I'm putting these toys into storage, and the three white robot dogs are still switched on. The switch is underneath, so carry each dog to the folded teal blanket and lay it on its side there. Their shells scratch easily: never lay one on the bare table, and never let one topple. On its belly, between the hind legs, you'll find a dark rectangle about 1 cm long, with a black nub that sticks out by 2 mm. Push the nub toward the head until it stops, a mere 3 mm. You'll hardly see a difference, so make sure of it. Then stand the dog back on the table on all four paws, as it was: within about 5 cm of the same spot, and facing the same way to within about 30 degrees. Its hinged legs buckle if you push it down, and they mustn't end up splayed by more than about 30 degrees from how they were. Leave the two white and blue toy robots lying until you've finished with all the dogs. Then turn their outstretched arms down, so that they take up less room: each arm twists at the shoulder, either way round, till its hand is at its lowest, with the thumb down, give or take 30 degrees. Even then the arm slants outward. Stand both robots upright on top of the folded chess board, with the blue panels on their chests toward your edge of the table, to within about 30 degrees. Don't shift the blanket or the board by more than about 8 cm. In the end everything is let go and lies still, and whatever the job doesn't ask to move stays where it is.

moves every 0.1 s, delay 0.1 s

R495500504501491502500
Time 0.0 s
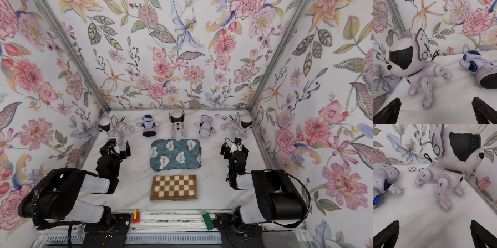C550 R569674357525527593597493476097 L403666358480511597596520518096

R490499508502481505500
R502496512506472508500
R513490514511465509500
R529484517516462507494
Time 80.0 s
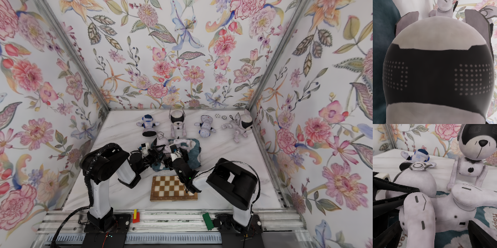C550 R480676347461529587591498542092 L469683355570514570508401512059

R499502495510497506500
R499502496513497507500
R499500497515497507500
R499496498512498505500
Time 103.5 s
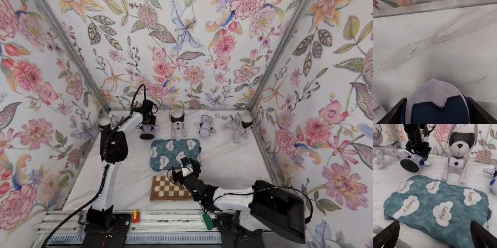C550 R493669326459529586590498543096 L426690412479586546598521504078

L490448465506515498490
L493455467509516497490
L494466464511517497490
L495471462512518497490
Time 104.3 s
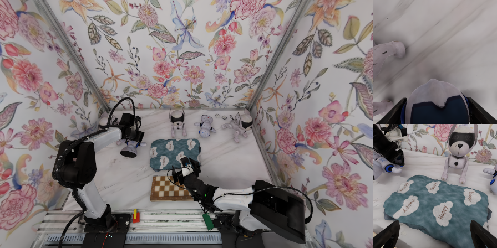C550 R493669326459529586590498543096 L417687378493588547596519480078

L501494508514503497490
L503495513512502498490
L503490516512501498490
L504490516510501498490
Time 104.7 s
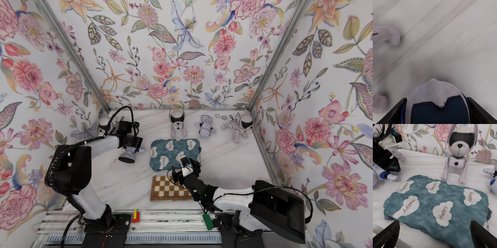C550 R493669326459529586590498543096 L416691375495585553596519479078

L503492513508501498490
L503493511506501499490
L502493509505501499490
L502494508504501499490
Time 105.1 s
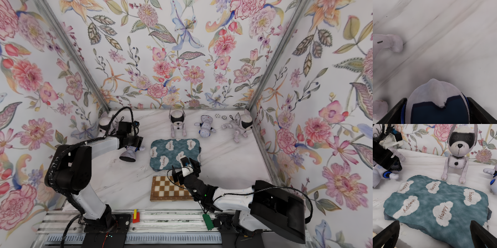C550 R493669326459529586590498543096 L416691377495583556596519479078

L501494507503499499520
L501494506503498499520
L499495506500494498518
L498496504496490498500
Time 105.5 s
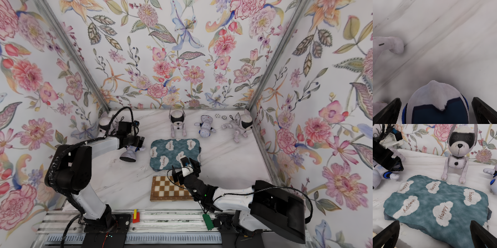C550 R493669326459529586590498543096 L416690377496582557596519480096

L498498502488484498500
L498501498482480498500
L498506491475478499500
L500511482471478499500
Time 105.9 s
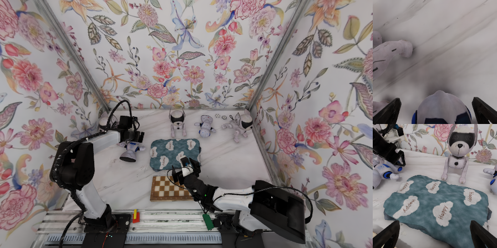C550 R493669326459529586590498543096 L415687382490587549599515495096

L501513476468480500500
L501514472466481501500
L499512470468484502500
L499510469470488503500
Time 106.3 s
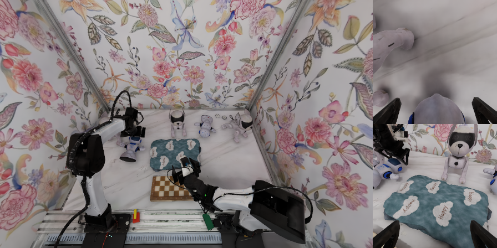C550 R493669326459529586590498543096 L415689383486595528599512507096

L499508469476493503500
L499505472482497503500
L500503476487499503500
L501501483491499503500
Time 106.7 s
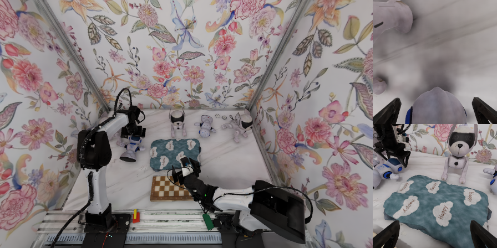C550 R493669326459529586590498543096 L415691378484598509598515511096

L501501488494499502500
L502501490495499502500
L501502491495500502500
L501502494496500502500
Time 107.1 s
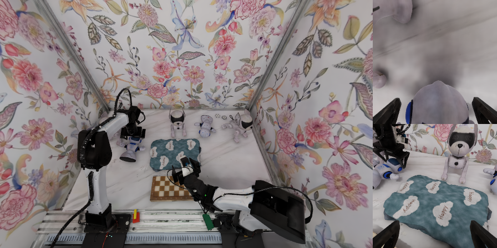C550 R493669326459529586590498543096 L415691376483598505598516511096

L500501497
hold
hold
hold
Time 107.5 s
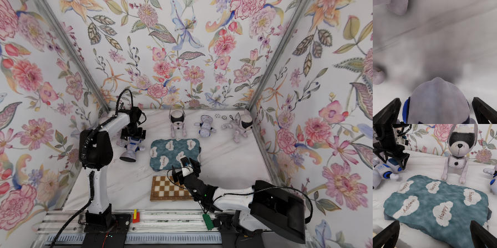C550 R493669326459529586590498543096 L415691375482598502598518511096

L500499502
L500499502
hold
hold
hold
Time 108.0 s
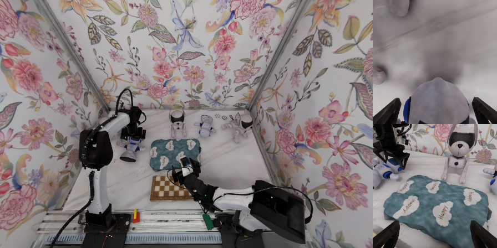C550 R493669326459529586590498543096 L415691375482598503598518511096

hold
L499500498497499501500
L499501495493498501500
L498502491489497502500
L497504486486497503500
L497503484488498502460
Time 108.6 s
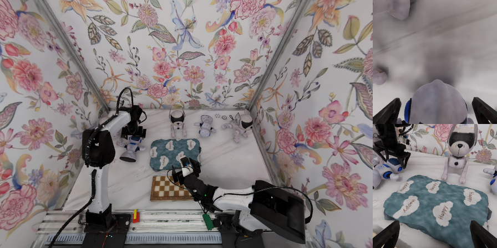C550 R493669326459529586590498543096 L415691376481598499598519511096

L498502485491499502460
L498500487494500501460
L498499490495500501460
L499495491496500501460
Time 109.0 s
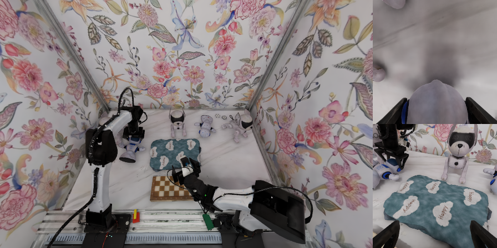C550 R493669326459529586590498543096 L415692375480598493597520511077

L499492491496500501490
L499480489
L499470487
L498460479499499500490
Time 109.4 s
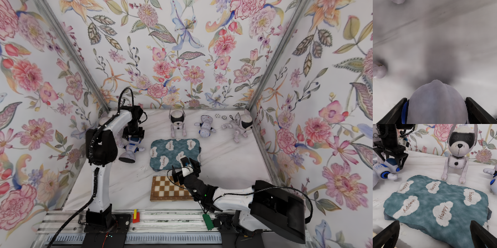C550 R493669326459529586590498543096 L415690374480598491597521511077

L498450472499498500490
R500500500501500498500 L497442468505491501490
R500500500502499497500 L496437466509485501490
R494498502507496489500 L495446471518474500490
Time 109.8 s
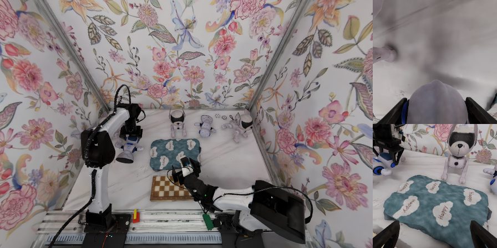C550 R493669326459529586590498543096 L414682369480598490596521516077

R488496503512493482500 L495457479525465498490
R470490507521489472487 L495470490530458494490
R454484510529485465487 L497476503535454490490
R439476511535484462481 L498479514535450484490
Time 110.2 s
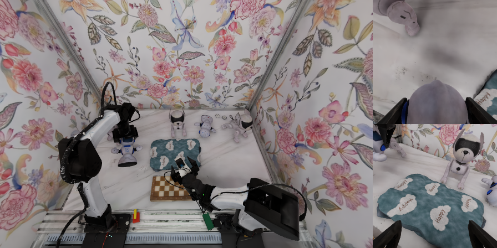C550 R487668328458526587583471549084 L413671360482598505584513554077

R435471511539484463488 L499478520534448479490
R433468511541487464483 L501477524528447472490
R434468511542490465488 L502475525525447467490
R434468510541493466488 L506472520518449463490
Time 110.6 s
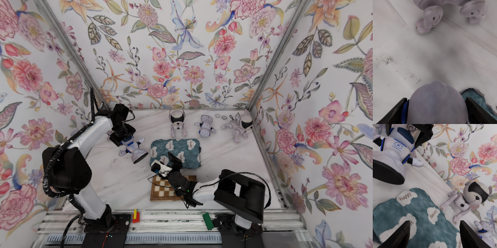C550 R465662332451511587557429541062 L412669364492597521546485587077

R435470509541496467494 L510469515514452459490
R438473508537499472500 L514463509509455457490
R442477507534501476500 L516457506507457456490
R456485504523501487500 L517452503505462459490
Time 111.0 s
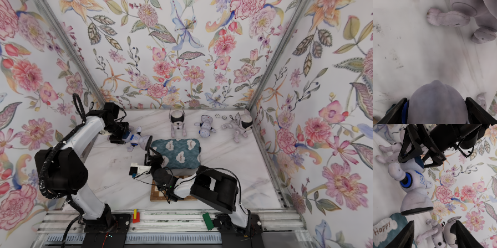C550 R447655335449494586536408515056 L412667365509596525500475597077

R469491501513500496500 L517450500504467461490
R484497499506499499500 L513455499506479471490
R491501497503499500500 L509462498508489480490
R494505497 L508468500509496488490
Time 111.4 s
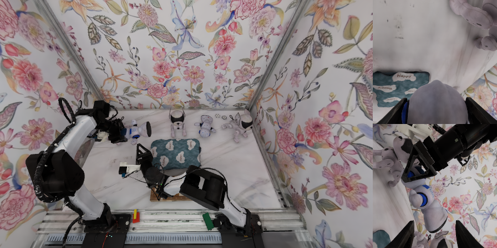C550 R438651337449485585531405501056 L413661364527592529461482590077

R494506497 L508472502509499491490
R494507497 L509475503509500492490
R494507497 L508475503509501493490
R495507497 L507475504509501493490
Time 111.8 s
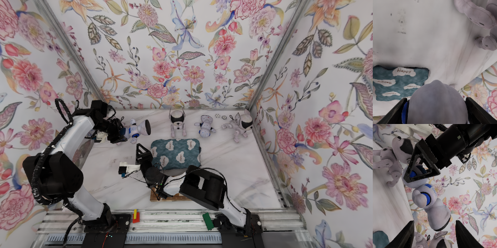C550 R437651336449484585531405501056 L414660364528591530459483590077

R496504497 L507476504509501494490
R498500498 L506478504509501494490
R499498499 L505483505507501496490
L503491505505500497490
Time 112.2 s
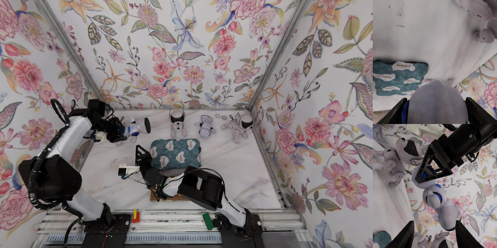C550 R437653336448484584530405500056 L415654364532588535459479589077

L502498505
L500501504
L499502502
L499503501
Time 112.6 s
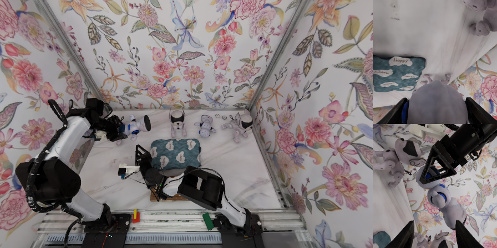C550 R437652336448484584530405500056 L416653365534586537459478588077

L499503500
L499503500
L499503499
L500503499
L500503499
L499503499
L500503499
L499503499
L499503499
L500503499
L500502499
L500502500
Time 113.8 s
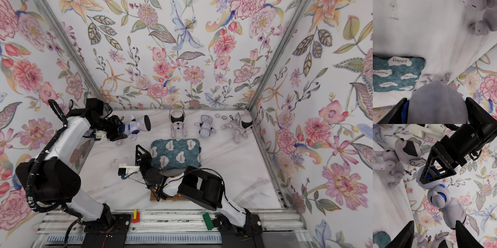C550 R437652336448484584530405500056 L415653365534586538458478588077

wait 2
R499499504501501499500
R499498507
R496495514502503498500
R494495520502504497500
R490497526501503497500
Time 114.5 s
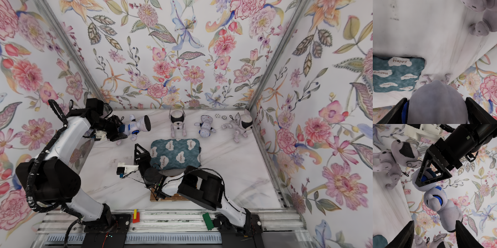C550 R435650336449482584532405499056 L415653365533586538458478588077

R489500532500502497500
R490504533499502496494
R490506530498501496494
R492508521498500496494
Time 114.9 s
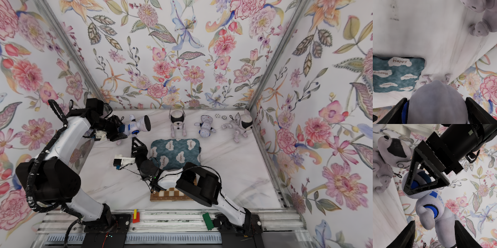C550 R432646345452480585533406496053 L415653365533587538458478588077

R494509515498500496500
R497510510498500497500
R499509508
R500508507
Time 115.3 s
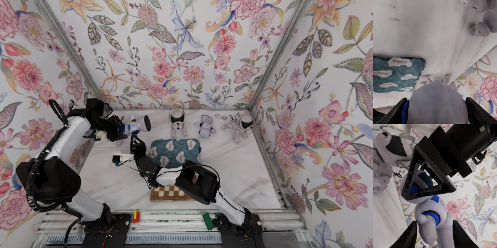C550 R430647348452482586530405497049 L415653365533587537458478588077

R501507506
R501506507
R501506506
R501505506
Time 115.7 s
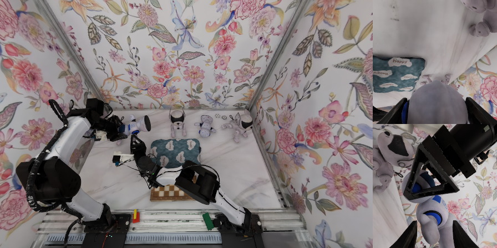C550 R429648349452482586529404497049 L415653365533587537458478588077

R501503504
hold
hold
hold
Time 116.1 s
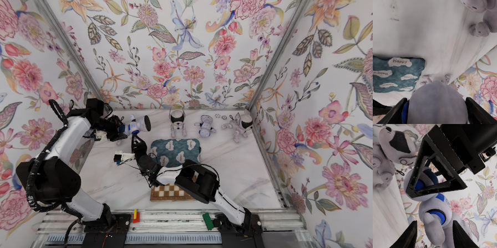C550 R430649350452483586529404498049 L415653365533587537458478588077

hold
hold
R500500499500501500482
R501501500499501501482
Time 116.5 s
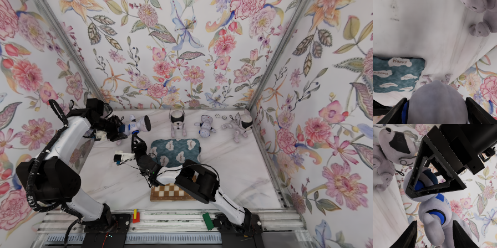C550 R430649350452483586529404498041 L415653365533587537458478588077

R500501500498501503473
R500502499496501505482
R501498499490498519489
R502495499484496532490
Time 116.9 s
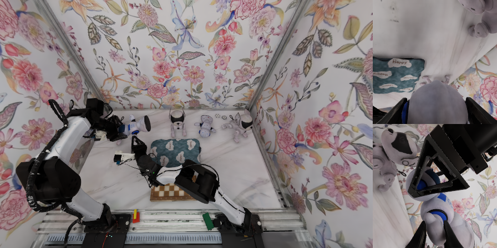C550 R429650350451485586533405502024 L415653365532587538459477588077

R505492501475492549490
R506491501468490562490 L502499499
R508490502465488568490 L503498499
R510490501464488570490 L504497499499499496490
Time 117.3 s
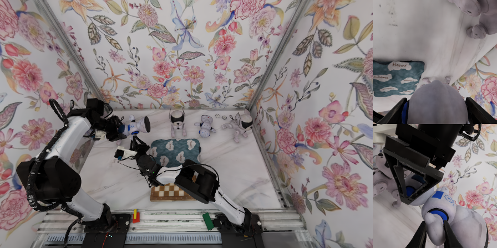C550 R430648350451484586571435528024 L414654365530588537461475589077

R512490502464488570490 L506497498499498495490
R514491503463488569490 L506496498499497494490
R516493503463488569490 L507496498498497494490
R516495503462488569490 L508496498498496494490
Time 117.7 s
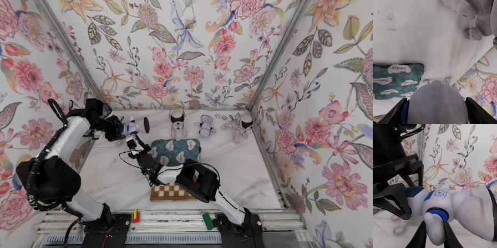C550 R432647352450483585586503551024 L412654366529588538463474589077

R516497503462489569490 L508496497498496494490
R515498503462489569490 L507496498498496494490
R513502502464489565490 L507496499499498495490
R510507501465489561490 L506496500501502498490
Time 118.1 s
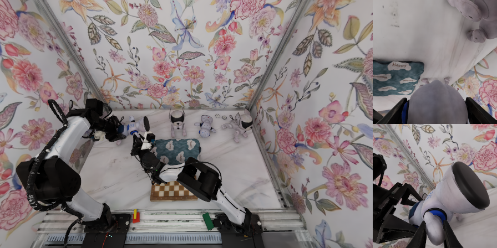C550 R437647355453480586553571546023 L413654365531588537455479587077

R507509499474491543490 L503497500502504500490
R505510498482494527490 L501498500502505502490
R503508497490496513490 L500498500503506503490
R501508496494497505490 L499499500503506504490
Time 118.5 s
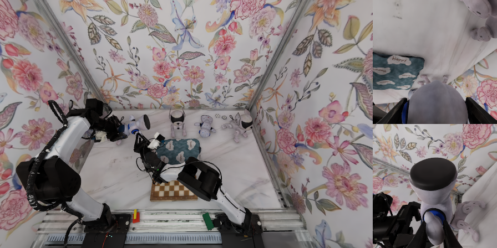C550 R439648356456481588518594530023 L415653365534586537452482586077

R500508496497498500490 L498500500502506505490
R500508496498498498490 L498500500502506505490
R500507496499498496490 L498500500502505505490
R500508496499498495490 L497502500502505504490
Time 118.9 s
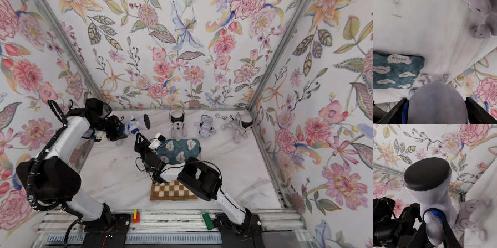C550 R440648356456480587514595529023 L415653365535586537454481587077

R499508497498499495490 L496502500501503504490
R499508499498499495490 L496501501502503504490
R499507500498500495490 L496501501501501503490
R499506501499500496490 L496501501
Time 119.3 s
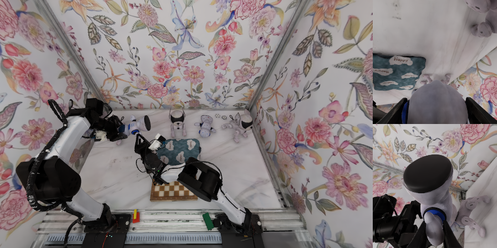C550 R439648355454480587514595529023 L415653365534587536458479588077

R499506501499501496490 L497501501
R500506501499501497490 L497501501
R501504501 L498500501
R501504501 L498500502
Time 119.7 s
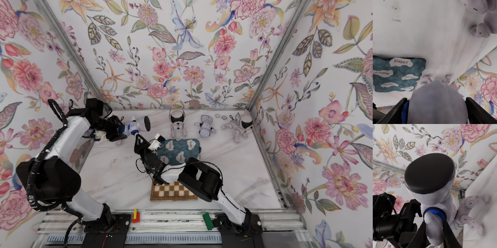C550 R439649355453481586515595528023 L415653365533587536458479588077

R501504502 L499500502
R501503502 L499500502
R501503501 L499500502
R501503501 L499500502
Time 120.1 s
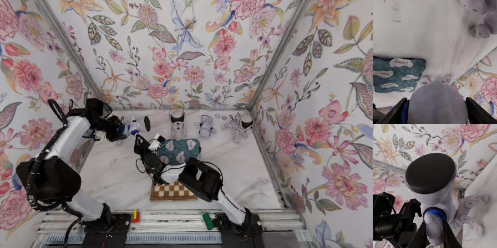C550 R439649355453482586516594529023 L415654365533587536459479589077

R501503501
R501502501
R501502501
R501502501
R501502501
R500502501
R501502501
R501502501500500500514
R501502501500500500509
R501500500500501500529
R501492499502500504521
